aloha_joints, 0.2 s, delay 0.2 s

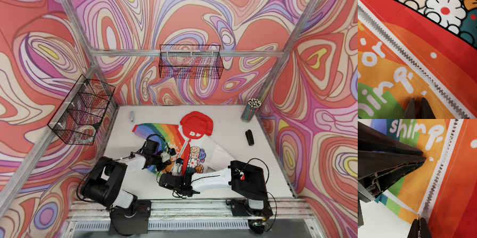R joints 80 112 63 -10 26 87, 156 117 37, 53 37 -76, -12 -86 -50, 2. L joints -22 85 30 -6 31 42, 239 116 30, 19 -63 -75, -95 -31 3, 7. Camera -126 66 878, 64 -1 -77, -1 -100 0
[-0.390, 1.490, 0.516, -0.110, 0.546, 0.737, 0.08, 1.395, 1.954, 1.105, -0.170, 0.460, 1.519, 0.02]

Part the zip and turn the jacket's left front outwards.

[-0.304, 1.517, 0.538, -0.117, 0.712, 0.756, 0.05, 1.393, 1.956, 1.101, -0.160, 0.484, 1.523, 0.00]
